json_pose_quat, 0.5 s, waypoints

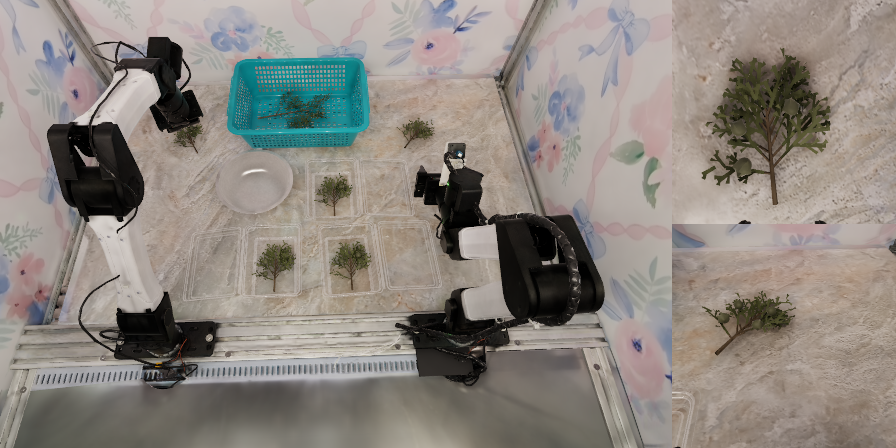R 348 -311 94, 93 -9 -36, -8 -100 5, 93. L 505 309 106, 36 12 -93, 40 -92 3, 29. Camera -169 -39 838, 46 -2 -89, -4 -100 0
{"right": {"position": [0.348, -0.311, 0.094], "rotation": [0.041, 0.826, -0.020, 0.562], "gripper": 0.093}, "left": {"position": [0.505, 0.309, 0.106], "rotation": [0.023, -0.960, -0.203, -0.192], "gripper": 0.029}}

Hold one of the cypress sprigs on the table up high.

{"left": {"position": [0.494, 0.309, 0.084], "rotation": [0.017, -0.970, -0.230, -0.076], "gripper": 0.028}}
